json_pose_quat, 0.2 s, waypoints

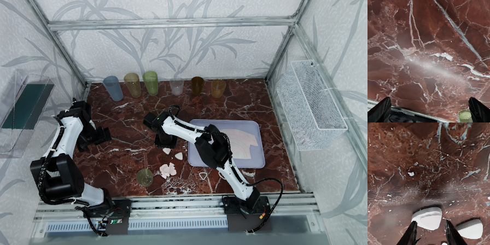R 281 45 32, -1 -1 -100, -14 -99 1, 36. L 256 352 124, -1 0 -100, 43 -90 0, 94. Camera -132 -36 963, 51 0 -86, -2 -100 -1
{"right": {"position": [0.281, 0.045, 0.032], "rotation": [0.006, 0.997, -0.071, -0.006], "gripper": 0.036}, "left": {"position": [0.256, 0.352, 0.124], "rotation": [0.001, 0.975, 0.223, -0.004], "gripper": 0.094}}

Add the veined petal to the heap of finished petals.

{"right": {"position": [0.278, 0.048, 0.034], "rotation": [0.004, 0.997, -0.076, -0.006]}, "left": {"gripper": 0.095}}
